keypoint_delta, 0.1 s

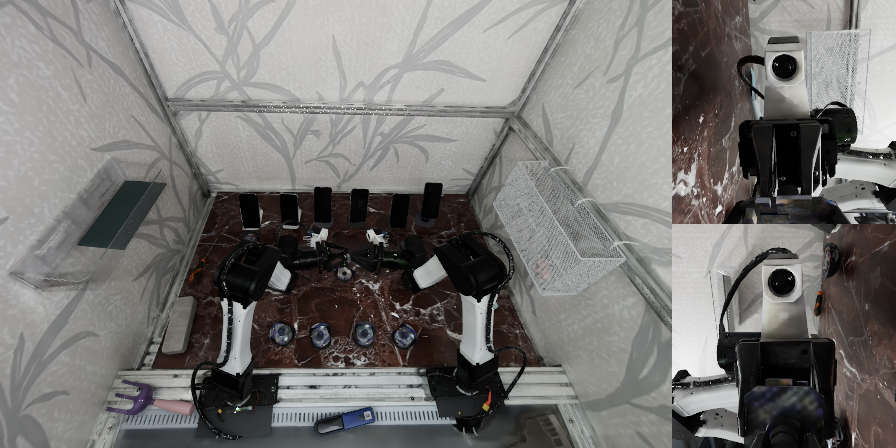R 75 737 468, -99 0 10, 0 100 -1, 19. L 46 737 473, 98 1 18, 1 -100 -2, 43. Camera 854, 2 78 63, 100 -3 0

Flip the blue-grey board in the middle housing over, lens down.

R500500500500506500500494500 L500500500500505499500494499
